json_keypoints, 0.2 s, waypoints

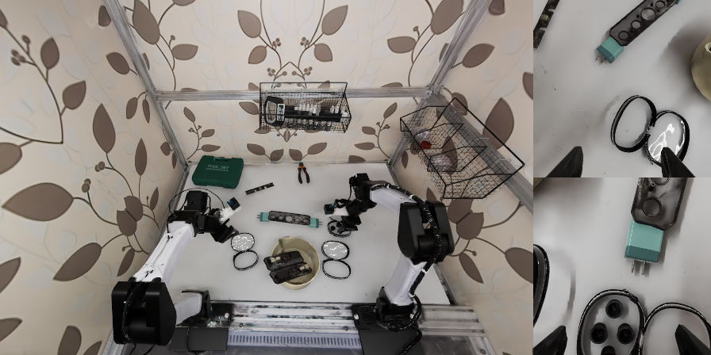R 336 -205 67, 4 44 -90, 99 8 8, 84. L 266 218 150, 36 -48 -80, -79 -61 1, 62. Camera -145 48 887, 66 4 -75, 1 -100 -4
{"right": {"points": [331.2, -257.9, 174.4, 283.9, -209.7, 62.3, 387.6, -200.8, 71.0]}, "left": {"points": [222.7, 275.9, 245.8, 233.5, 193.0, 150.4, 298.9, 242.9, 149.9]}}

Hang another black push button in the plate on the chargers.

{"right": {"points": [338.2, -255.3, 164.4, 288.1, -212.9, 52.7, 384.0, -193.5, 60.1]}, "left": {"points": [222.8, 275.9, 245.8, 233.2, 192.6, 150.5, 299.3, 243.1, 149.9]}}
